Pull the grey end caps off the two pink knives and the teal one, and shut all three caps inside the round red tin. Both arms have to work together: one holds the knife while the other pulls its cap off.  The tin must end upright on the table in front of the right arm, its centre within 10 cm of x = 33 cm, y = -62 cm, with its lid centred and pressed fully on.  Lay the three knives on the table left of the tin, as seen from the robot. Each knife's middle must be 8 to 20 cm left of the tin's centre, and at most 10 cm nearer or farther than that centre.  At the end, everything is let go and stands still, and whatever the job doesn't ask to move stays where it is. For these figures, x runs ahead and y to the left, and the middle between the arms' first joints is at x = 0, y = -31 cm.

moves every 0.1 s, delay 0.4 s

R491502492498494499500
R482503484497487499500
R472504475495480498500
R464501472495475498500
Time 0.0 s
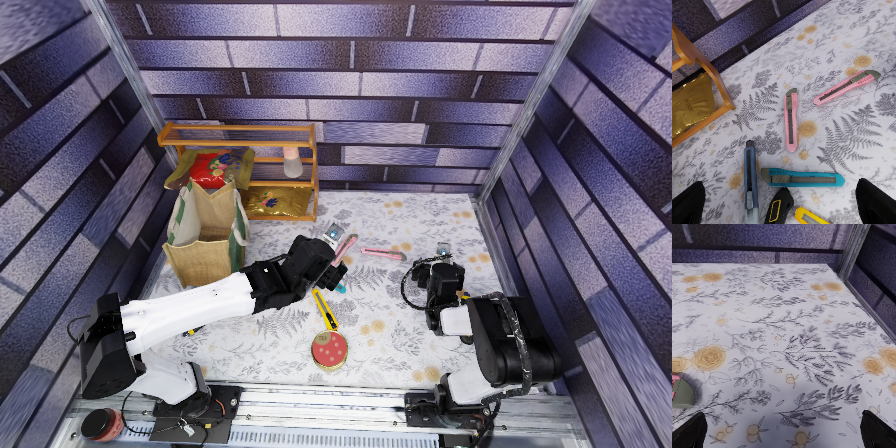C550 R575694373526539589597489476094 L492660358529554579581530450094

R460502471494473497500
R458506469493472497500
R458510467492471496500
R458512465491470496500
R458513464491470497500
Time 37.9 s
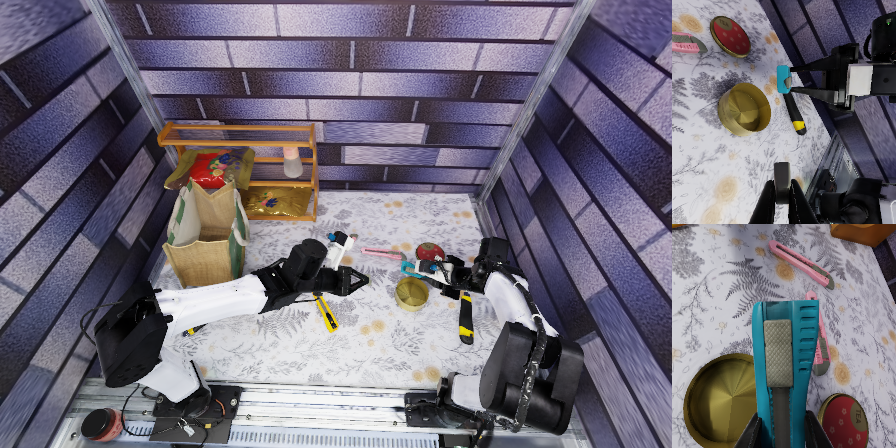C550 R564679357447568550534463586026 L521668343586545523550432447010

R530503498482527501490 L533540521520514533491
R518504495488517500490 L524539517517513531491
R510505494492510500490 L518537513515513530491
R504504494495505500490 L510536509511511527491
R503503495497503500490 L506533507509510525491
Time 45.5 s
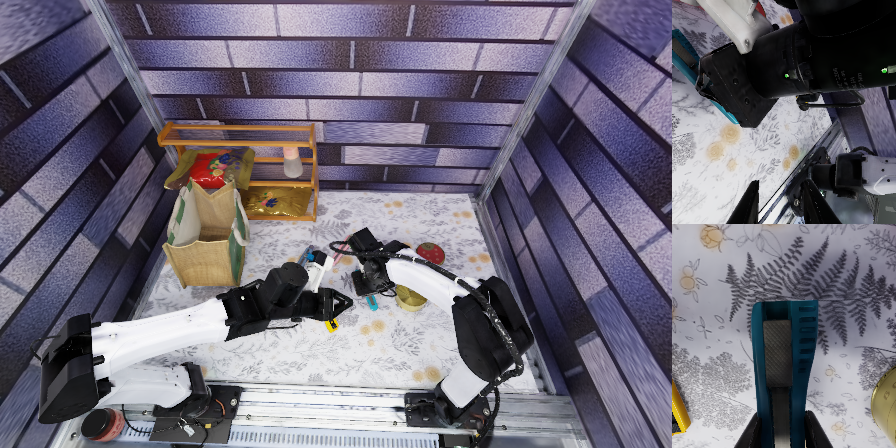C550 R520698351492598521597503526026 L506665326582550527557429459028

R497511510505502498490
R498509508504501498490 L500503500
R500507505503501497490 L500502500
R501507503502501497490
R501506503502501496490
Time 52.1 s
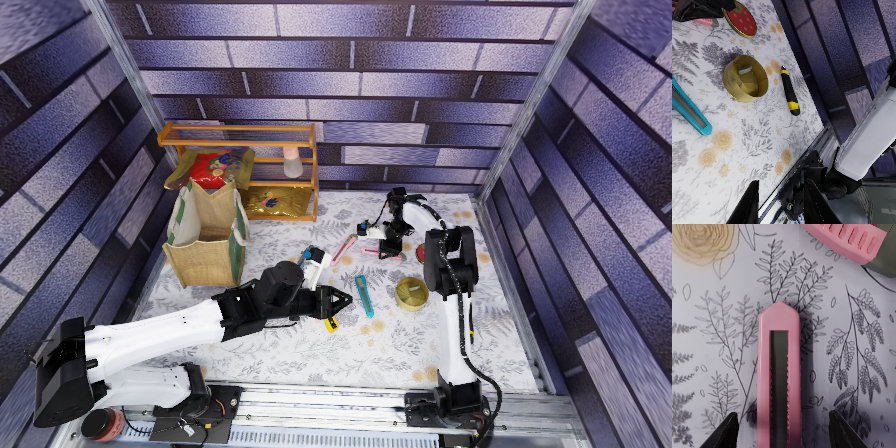C550 R536710392473596503514500599055 L506661326585546528553427457028

hold
R501500500500500500460
R501500500500500500460
R501500500500500501462
R501500500500500501474
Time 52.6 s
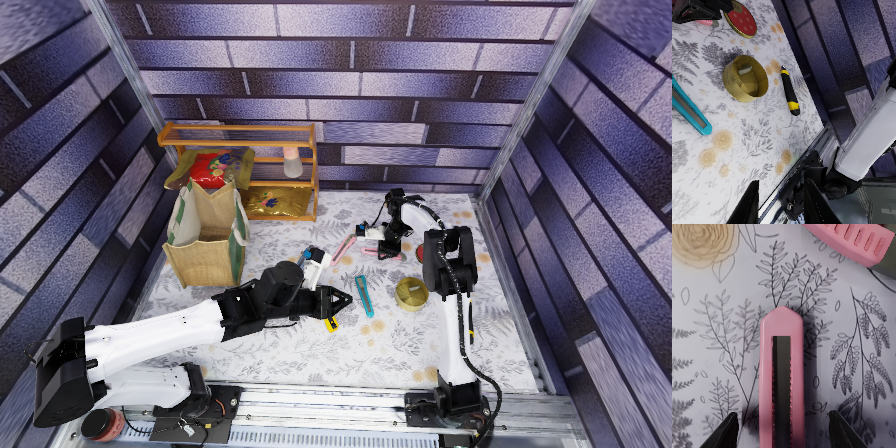C550 R535711392475597503514500599055 L506661326585546528553427457028

R500500500500500501474
R499499499500500501474
hold
hold
hold
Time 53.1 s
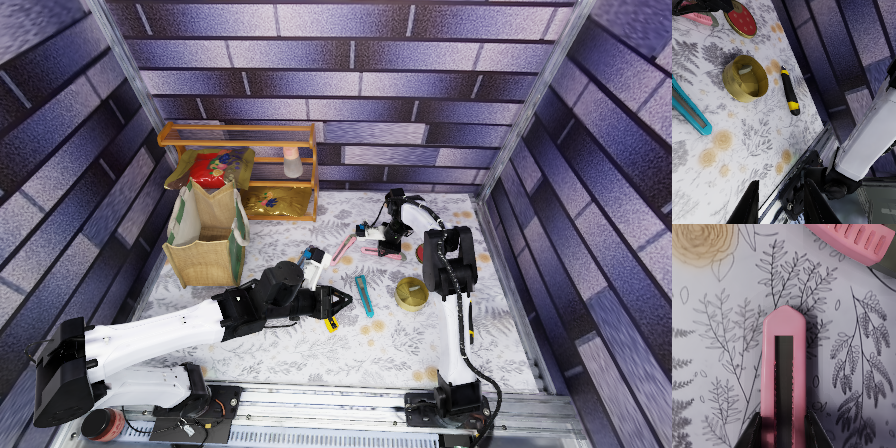C550 R535711392475597504514500599027 L506661326585546528553427457028

hold
R499486499
R499472499
R500452493500502501490
R500433489500504501490
R501435484499524503490
R502440481499543505490
R503455475497558507490
R503468474496566509490
R502476478496570511490
R501477482497571514490
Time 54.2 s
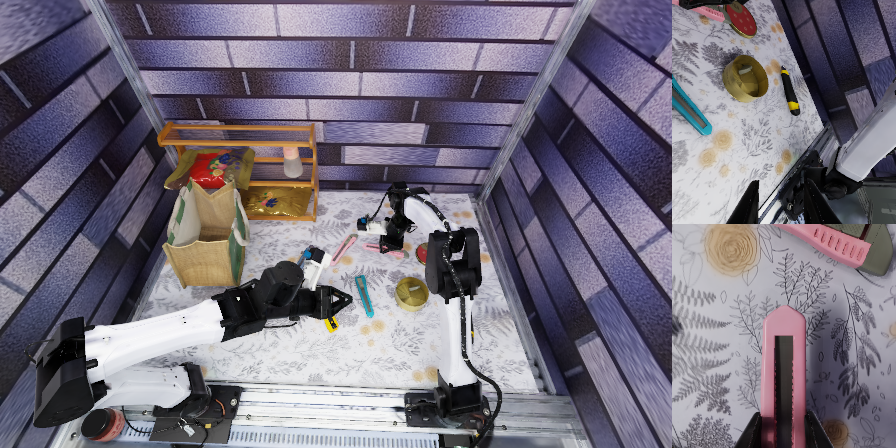C550 R536700388475597502525504597027 L506661326585546528553427457028

R500474485498572515490
R500473486499572516490
R500473486498572519490
R501474486498571521490
R503475486497571523490 L505504511
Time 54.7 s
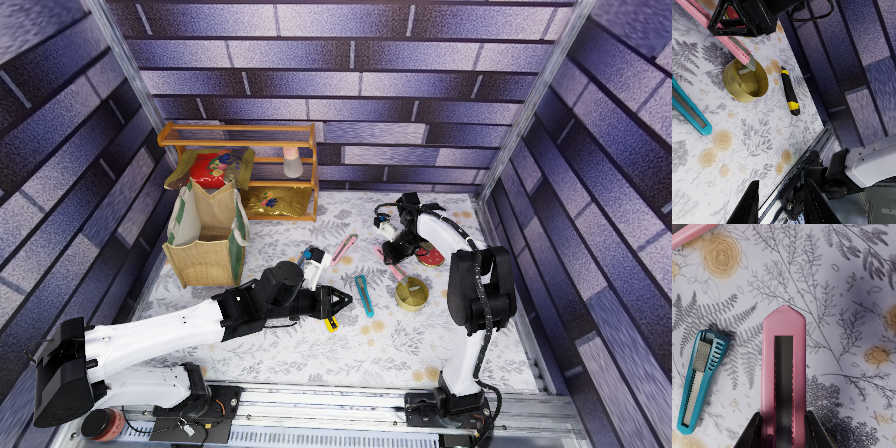C550 R538694371473596512588520543027 L506661326585546528553427457028

R502475486497571524490 L510508521
R502476486496569526490 L519512536
R503476485496568528490 L525509544502501498500
R504478488496562528490 L528501535504502496500
R504478491497557526490 L526496523505503495500
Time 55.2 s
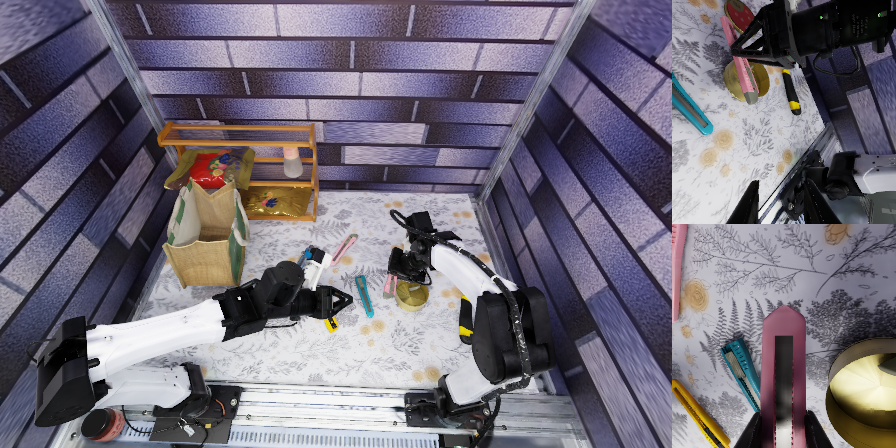C550 R540690358470592527584538461027 L506665328583548528556428459028

R502480497499546521490 L521491511505503494500
R502482500500537517490 L517489507504502494500
R502484505502525511490 L512489504504502495500
R503486509504515506490 L509489503503502496500
R502486511506509502490 L507489502503502496500
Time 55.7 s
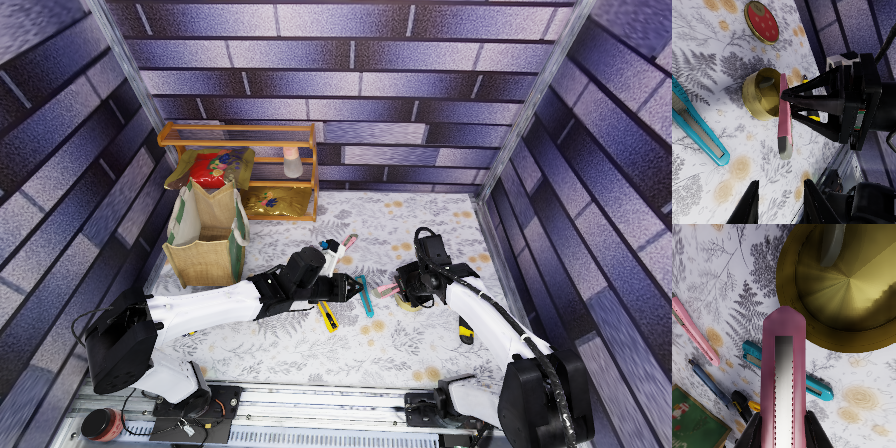C550 R541687348468587538529547417027 L514672339581551528558428461028

R502487511507505500490 L506490502503501497500
R502487510507504499490 L505491501502501497500
R502487510507502499490 L505492501502501497500
R501488509506502499490 L504493502502501498500
R501491507505501500490 L503495501
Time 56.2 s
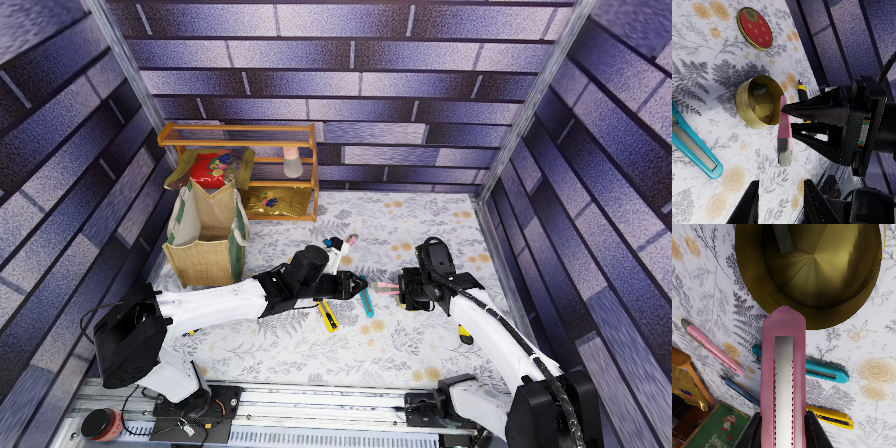C550 R541687346469585542502545411027 L516671341583548528556428460028

R500493505503500500490 L502498500
R500494504
R500496502
R500496502
R500497502
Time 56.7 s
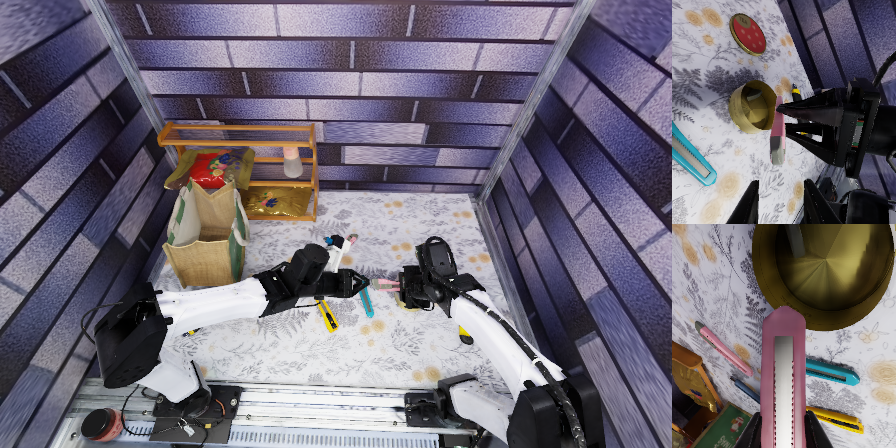C550 R542684348470583547501549413027 L517669341584546528554427458028

R500498501
hold
hold
hold
hold
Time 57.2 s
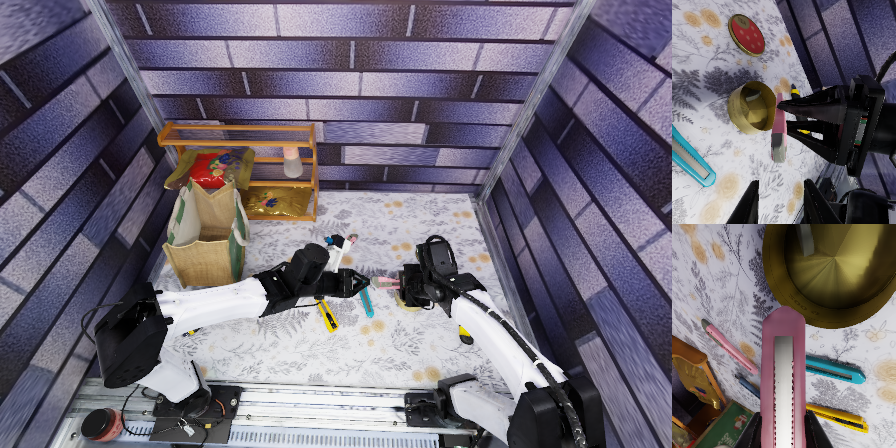C550 R542683349470582548500551414027 L517669341584546528554427458028

hold
hold
hold
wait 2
L505503502
L510506504
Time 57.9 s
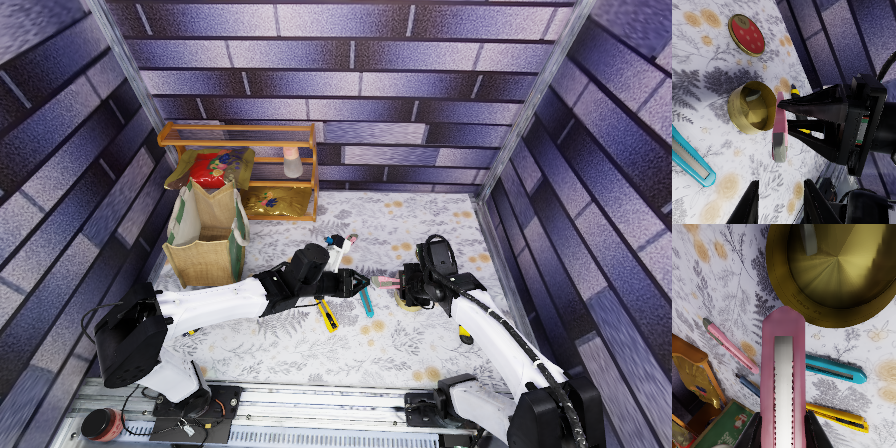C550 R542683349470582548501551414027 L517669341584546528554427458028

L515508506
L518506507
L515501507
L513498506
L508496505
L506496505
L504496504
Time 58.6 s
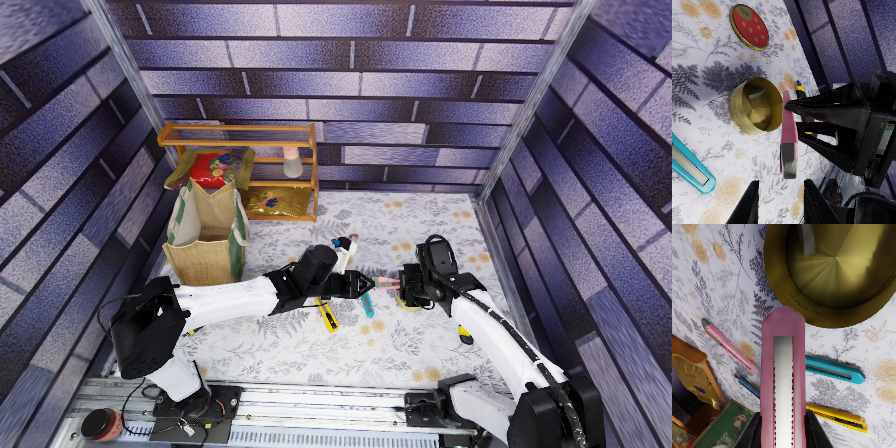C550 R542683349470583548501550414027 L522674342583548526555428458028

L503496504
L502496503
L501496503
L501496503500498499472
L501496503500498499472
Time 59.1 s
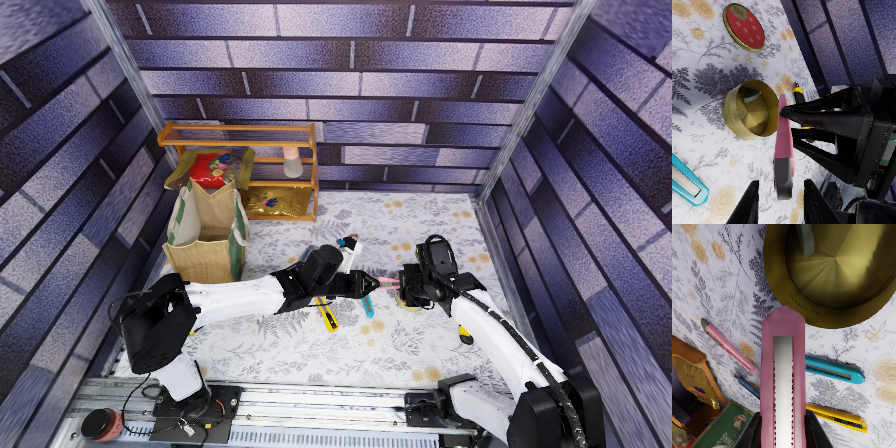C550 R542683349470583548501550414027 L524674343584547526554428457028

L501496503500498499489
L501497503500499499491
L501497502500499499491
L501497502500499499491
L500497502
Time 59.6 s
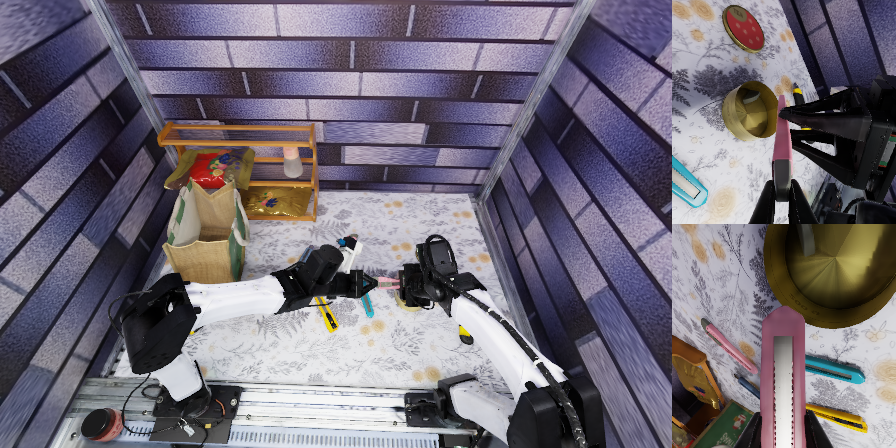C550 R542683349470583548501550414027 L524674343584547526554427457010

L500497502
R502502500 L497495500
R505504501 L493494499
R510507503 L487491497
R514509505 L481488494
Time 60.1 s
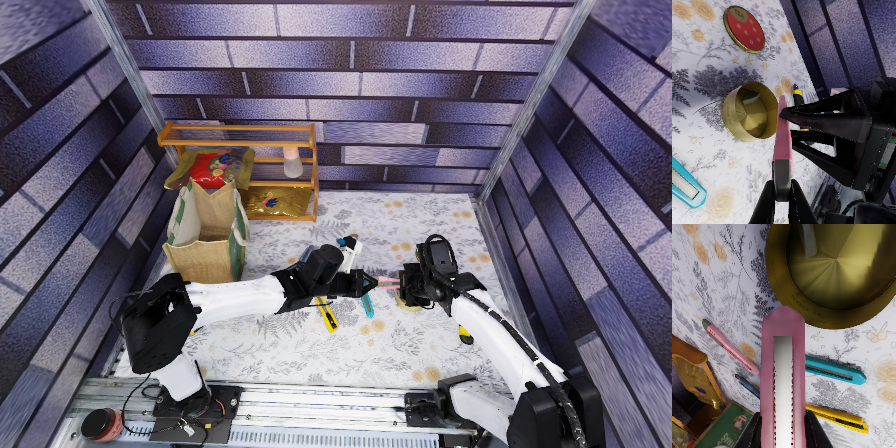C550 R542683349470583548501551414027 L525674343584547527554427458010

R518511506 L476486490
R525515506500503496490 L471485488
R545515511501497485490 L469486488
R566515516503492474490 L468488488
R583508520504478464490 L484499494503503507491
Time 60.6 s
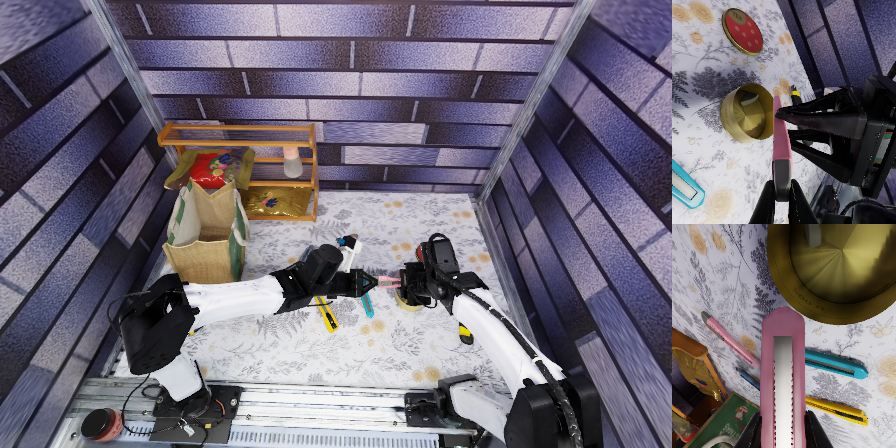C550 R541683349463581547502551414027 L524673343584546527554427458010

R575491518506459463490 L506516496505507513491
R574483517506446464490 L531536502510511522491
R573487512503440465490 L547544506515514528491
R563492504499441470490 L554547507520517532491
R555495501497444475490 L551547508522519534491
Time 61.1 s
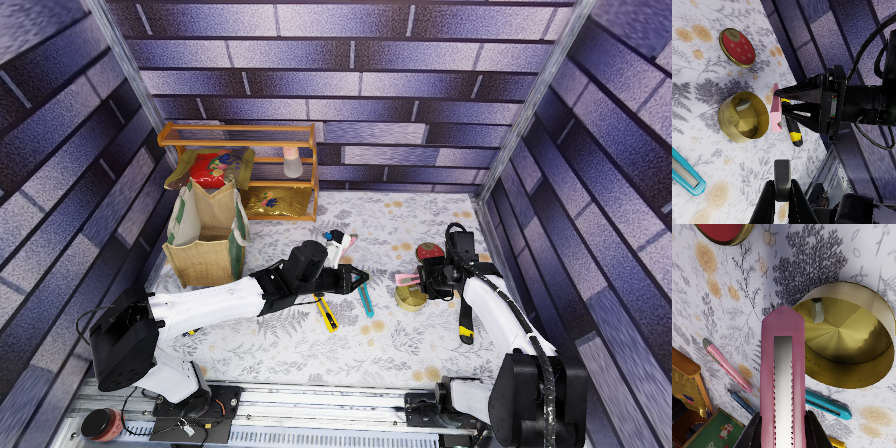C550 R559684356472585545519550416027 L518664342585543530552427456010

R539497496497454482490 L543545509521519533491
R527499493496463487490 L537544508520519533491
R511502489496475492490 L527544505517517531491
R504503489496485496490 L521543503514517530491
R501504489496492498490 L513540500510515527491
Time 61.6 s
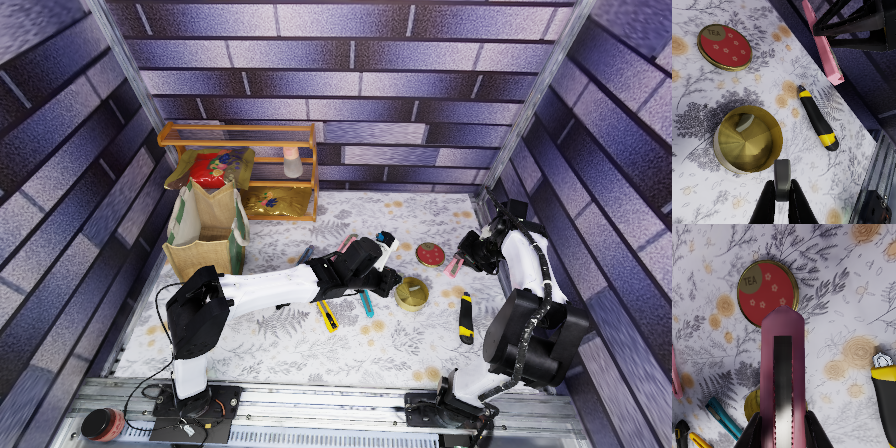C550 R589676366481592535581535452027 L546676347576559528558459430010

R501504492497496499490 L508537500508513525491
R502503494497499499490 L500534497505510522491
R503503495 L497532495503509519491
R502503496 L491529493501506516491
R502502497 L489525493499504513491
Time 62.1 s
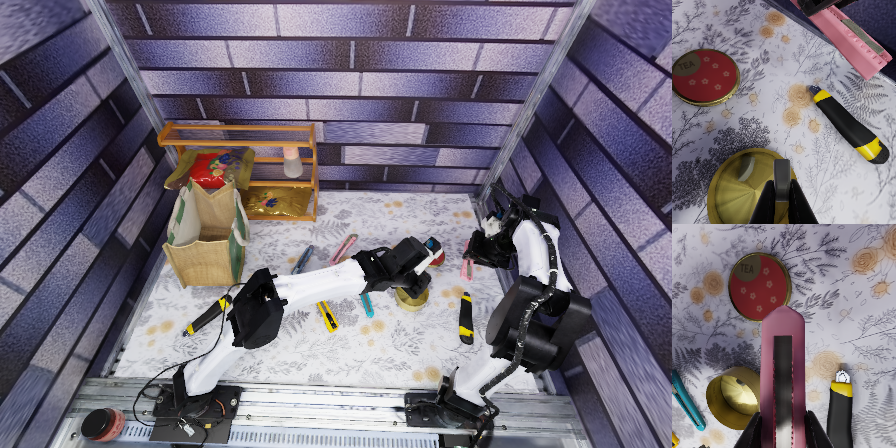C550 R591676364479593530591530470027 L561683351567568530551487415010

L487522493498503511491
L490519494498503508491
L491518494497502507491
L492518494497502507491
L492517495497502506491
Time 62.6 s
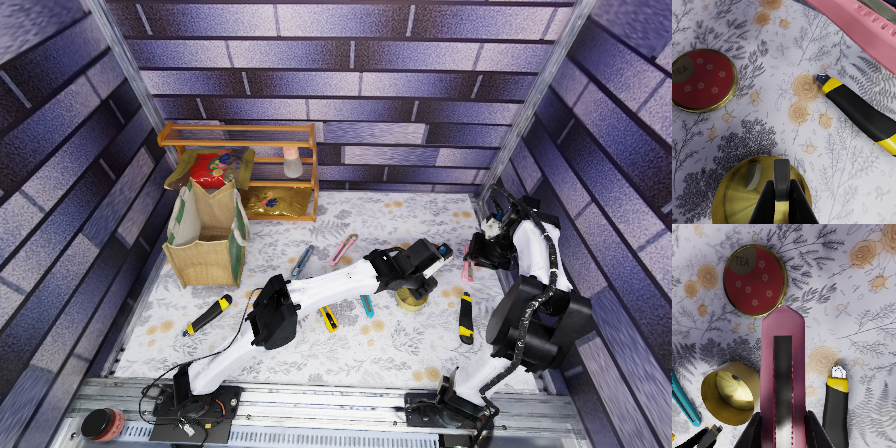C550 R591677363480594528591528470027 L563687351561573530546498411010

L495514496498502504491
L497508497498501502491
L498505498
L499502499
hold
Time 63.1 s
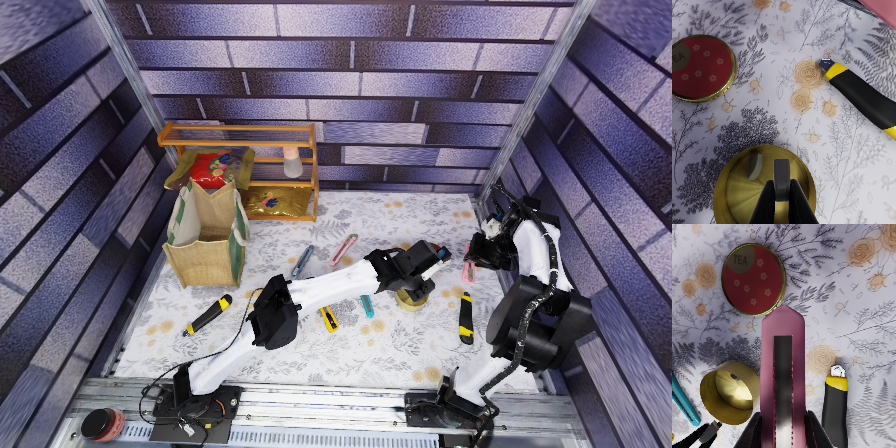C550 R591677363480594527591528470027 L561690351557577529545500411010

hold
hold
hold
hold
hold
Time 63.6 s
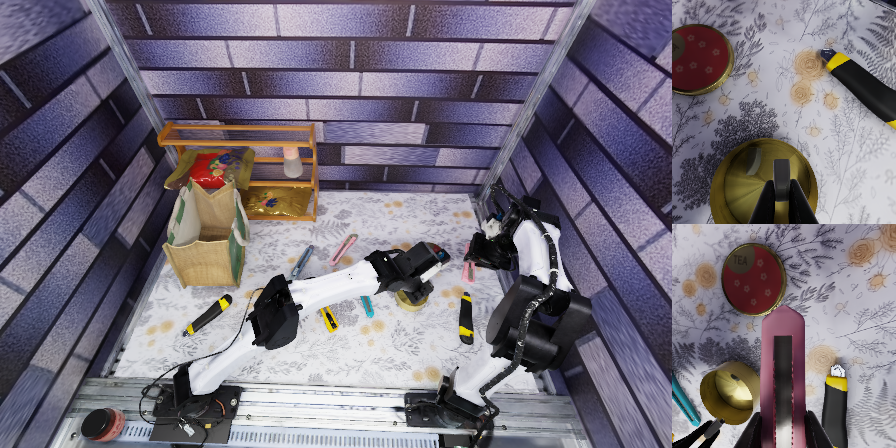C550 R591677363480594527591528470027 L560691350556578528544500410010

hold
L501505500
L501512500
L502521501
L503522502
L506515503502500497491
L507510504502500496491
L508505505503500496491
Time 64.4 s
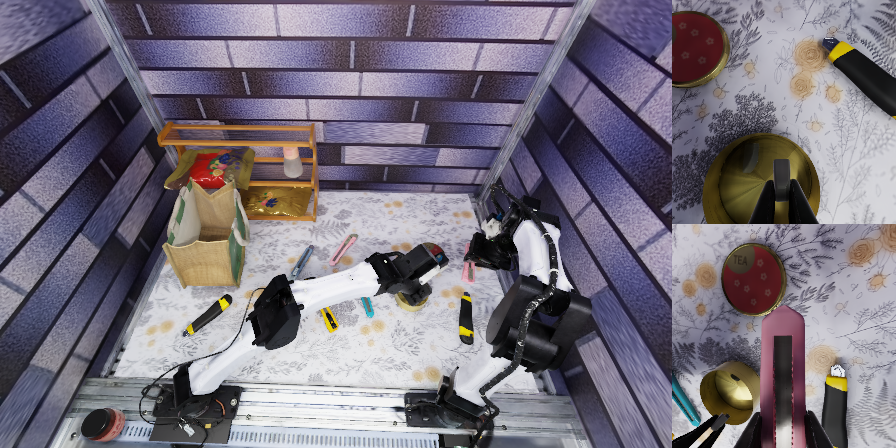C550 R591677363480594527591528470027 L559697349554580526544500410010

L506507504502500497491
L505507503
L504507503
L503505502
L502504502
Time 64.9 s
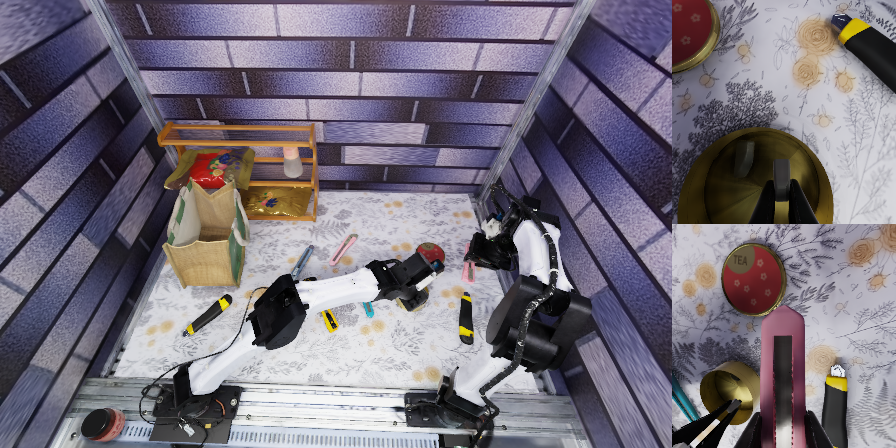C550 R591677363480594527591528470027 L560703350555579527544500410010

L502503501501500499514
L502502502501500499513
L502501502501500499511
L503499502
L502500501
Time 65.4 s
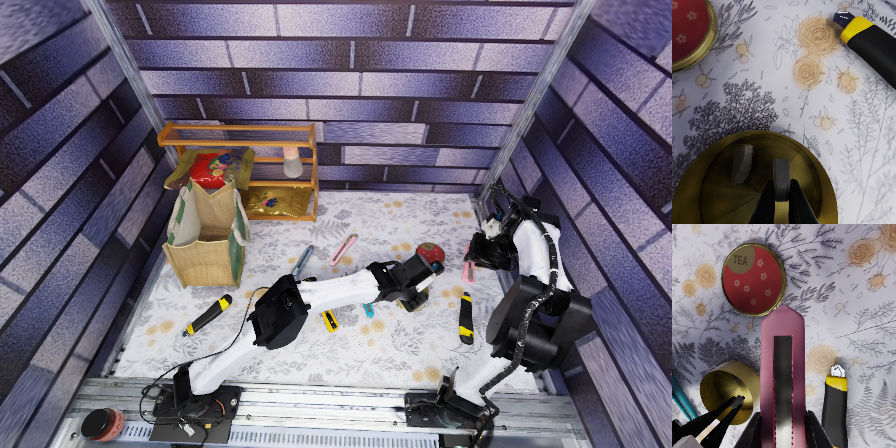C550 R591677363480594527591528470027 L560704350555579527544500410010

hold
hold
hold
L500491500
L499480500
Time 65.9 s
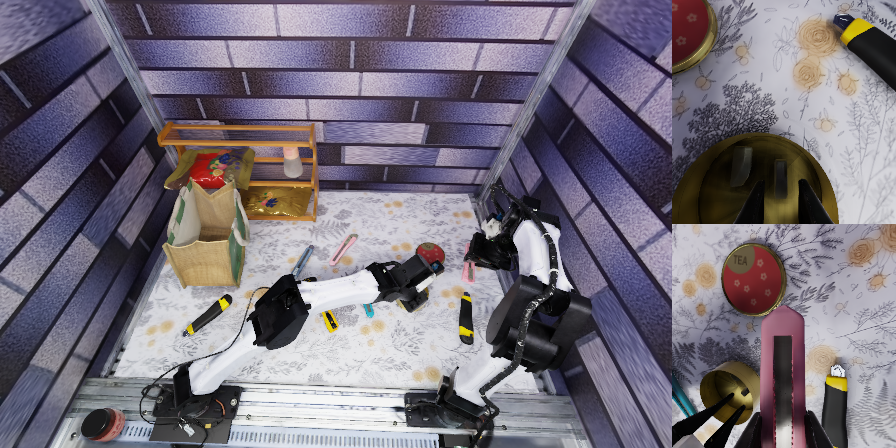C550 R591677363480594527591528470027 L561704350556578527544500410022

L492463496499499498500
L485450493499499496500
L461445481496498489500
L443433471494497481500
R481504502501495498490 L435423467493496473500
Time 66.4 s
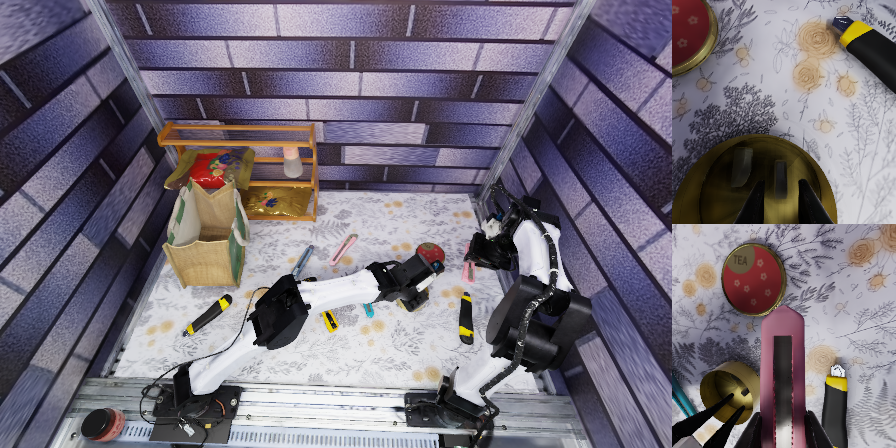C550 R591677363480594527591528470027 L561703350556578527544500410022

R463507504501491496490 L443415474495494465500
R441512504501485493490 L447418478495494463506
R427513502502482490490 L445428475494494465506
R426510502504482488490 L443433471493495466505
R429509504505484487490 L441435469492496467500
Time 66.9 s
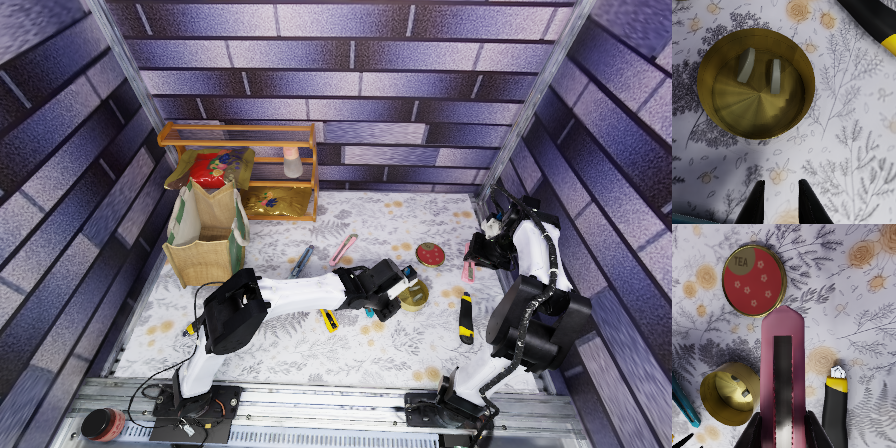C550 R590677364480594528592528471027 L537695338559578521546489412022

R433510506506485487490 L443438470492497469500
R434512506505486487490 L446442471493497471500
R435518506504485487490 L458453476494498476500
R435525507503484486490 L467465480494500482500
R451530509504489489490 L483478488495501488500
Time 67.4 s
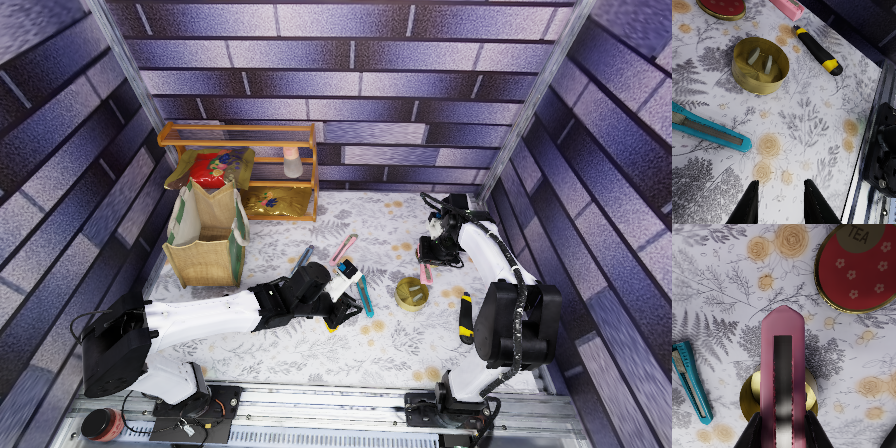C550 R555683367483596523599517502027 L507674327582553521545461420028

R466532510505494492490 L492487493497501493500
R486535509505499495490 L497492494498501496500
R499542507504502496490 L498491496499501497500
R503543502502502496490 L498491497500501497500
R502538502502501497490 L498491497500501497500
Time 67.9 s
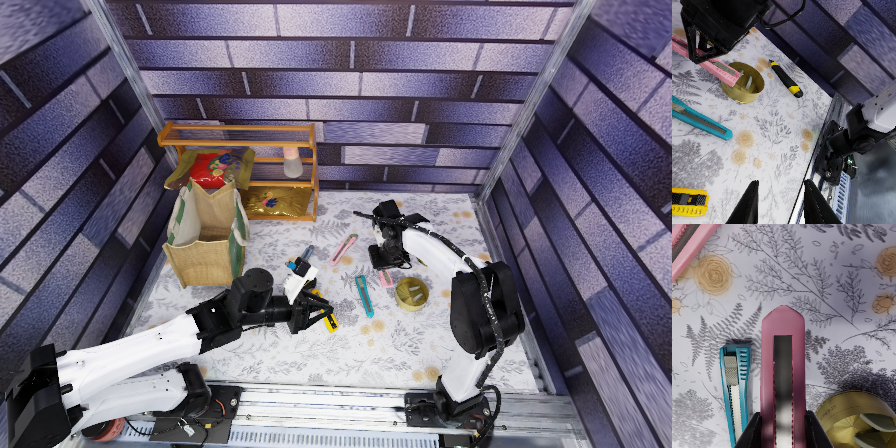C550 R530692368489597521597506524027 L495663322590537521539448424028

R501526503503500498490 L498491498501500497500
R500519503503500499490 L498493499
R501513501 L498497500
R502512499
R503510496
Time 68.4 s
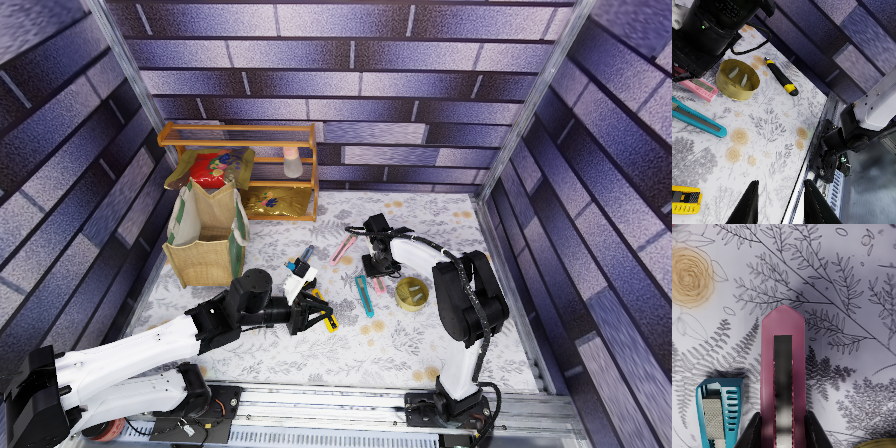C550 R528707370492597522597503524027 L495662320591536519537446424028

R503509495
R504508494499500497490
R504508494499500497490
R504509494499500497514
R503507495499500497511
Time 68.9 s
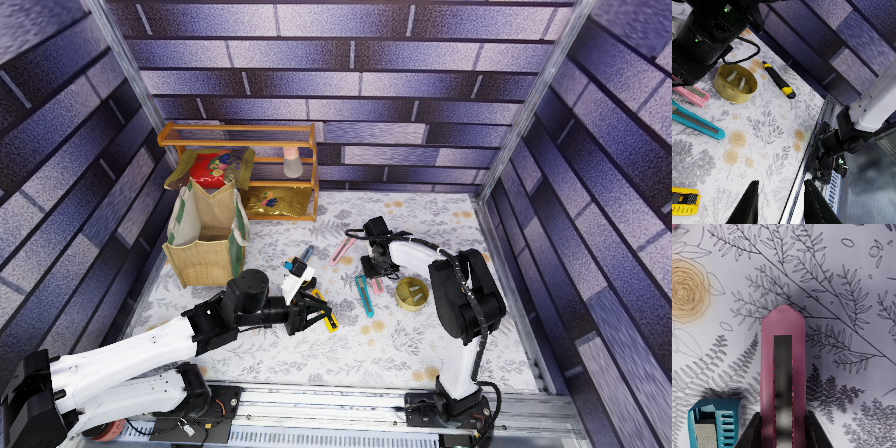C550 R527708371491596525597503524027 L494661320592535520537446424028

R502504497500500498509
R500502498
hold
hold
hold
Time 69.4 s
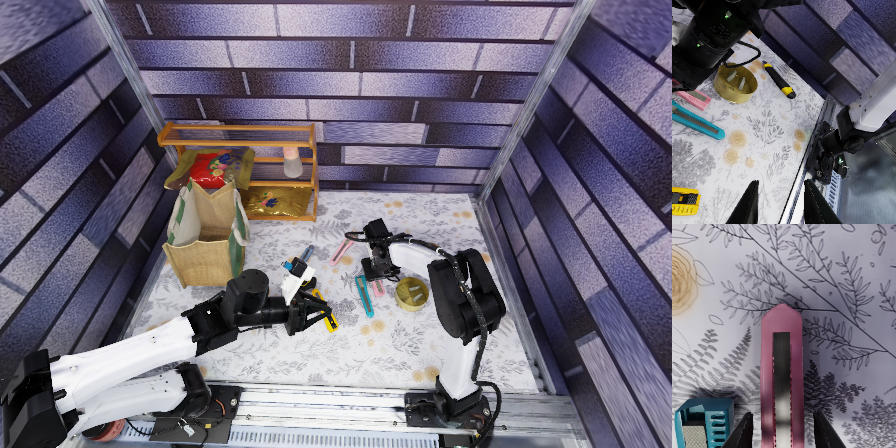C550 R528710370493597525597501523037 L494661320592535520537446424028

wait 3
R500486499
R501473497
R490462505502508500500
R477450515505517501500
R455458532510533501512
R445477540511546500512
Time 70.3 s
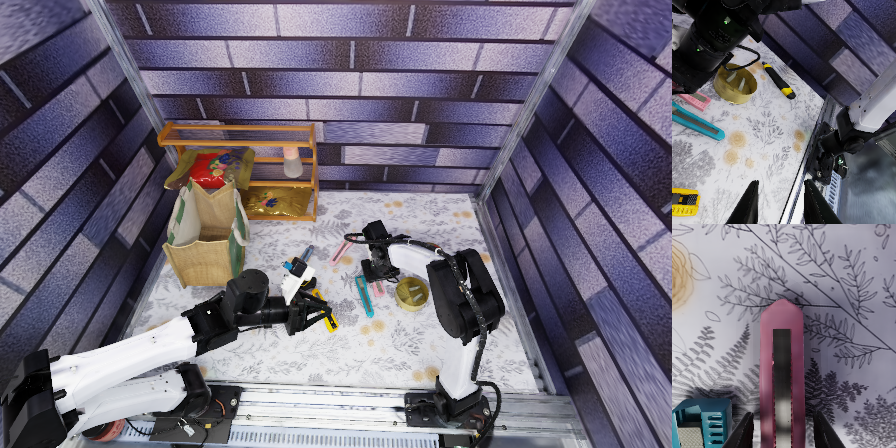C550 R529711369494597523597500523037 L495661320592535520537446424028

R446500540508553499513
R455512535506556498507
R475506526505548497507
R489498519505539497500
R506494507502526496500
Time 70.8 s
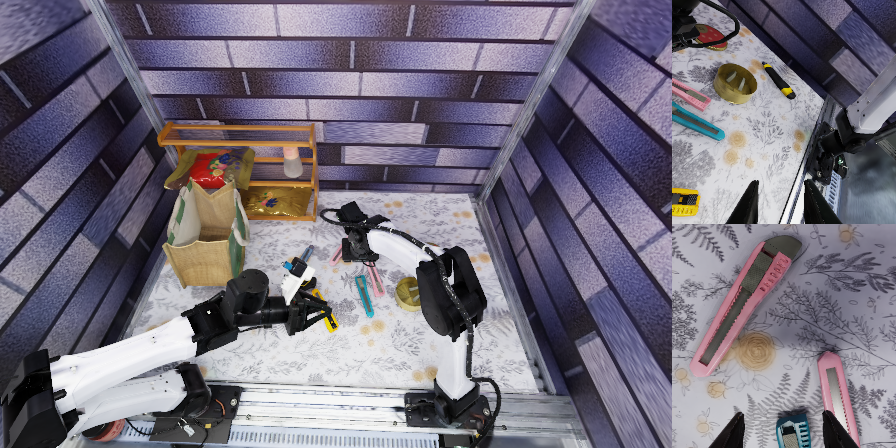C550 R508697383501593536600502491051 L495661320592535520537446424028

R513496500500516495500
R516499496499509495500
R513501497499505495500
R509501500500503496500
R508501500499503496500
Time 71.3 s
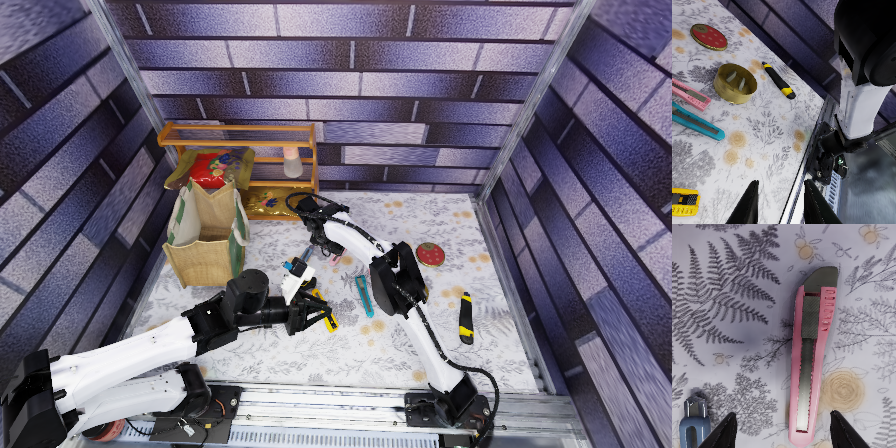C550 R497699392515591538588505453057 L495661320592535520537446424028

R506501501499502497500
R504500501
R502500500
hold
hold
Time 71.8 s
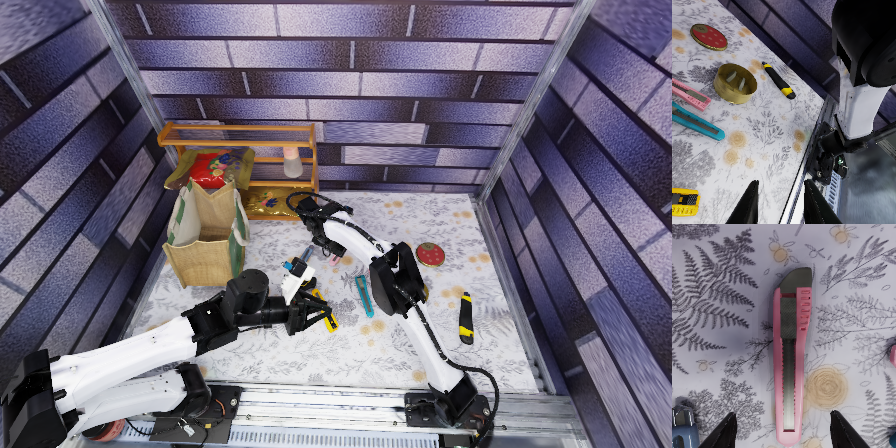C550 R499699391521591536585501448057 L495661320592535520537446424028

hold
hold
hold
hold
hold
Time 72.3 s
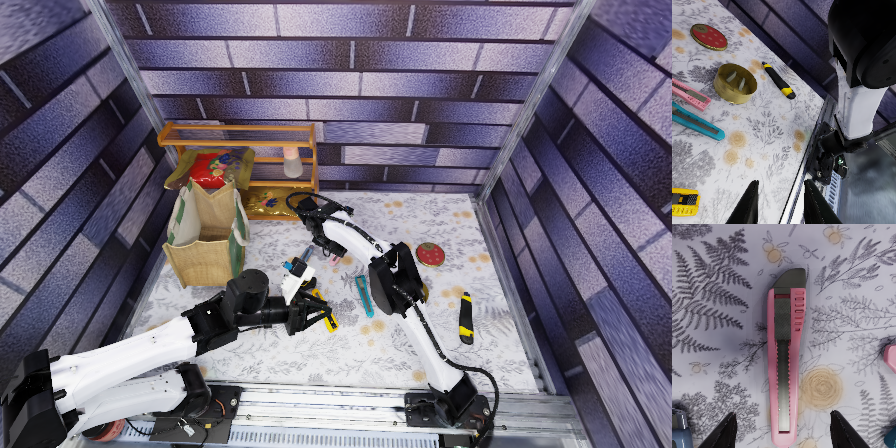C550 R500699391522591535585500447057 L495661320592535520537446424028

R501505502
R503510504
R505517506
R507522508
R508522507
R507520506499498500500
R505517505
R504514505
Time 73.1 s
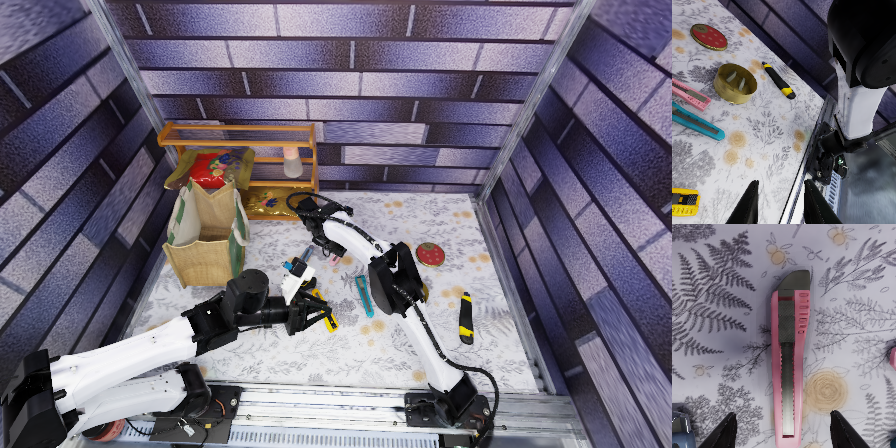C550 R500701392522591536585501447057 L495661320592535520537446424028

R503511505
R503513504
R504515503
R504515502
R504514501
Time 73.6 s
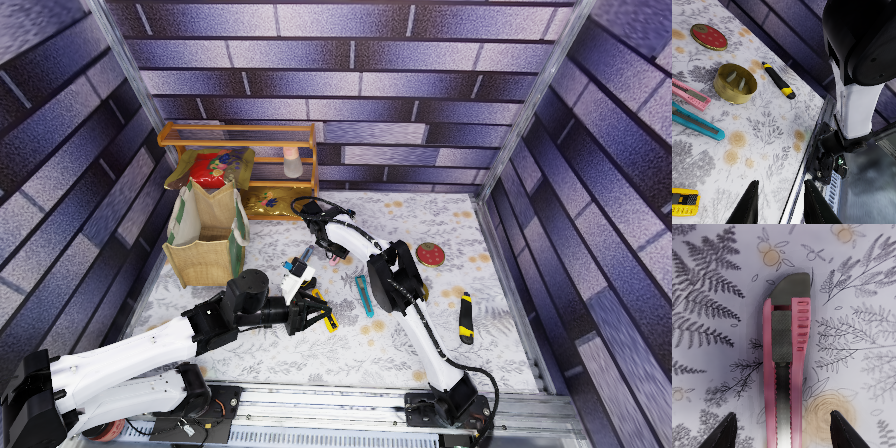C550 R502706395522591536585501447057 L495661320592535520537446424028

R504511500
R503509500
R502508499
R503508499
R503508498
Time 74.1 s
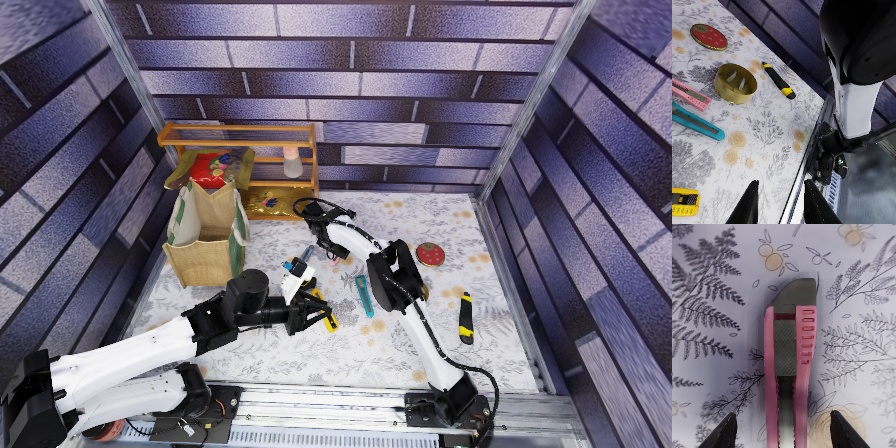C550 R502709396522590537585501447057 L495661320592535520537446424028

R502507498
R502506498
R500503499
hold
hold
hold
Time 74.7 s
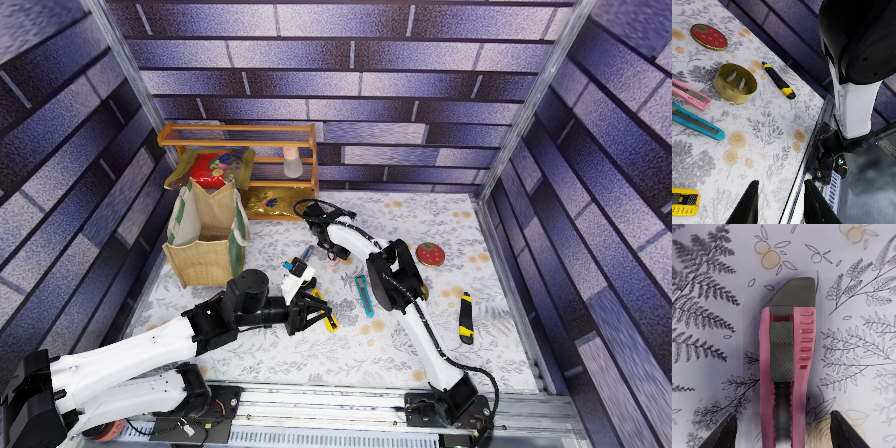C550 R503710396522591536585500448057 L495661320592535520537446424028

R500500500500500500460
R500500500500501500460
R500500500501501500460
R500500500500501499474
R500500500500501500474
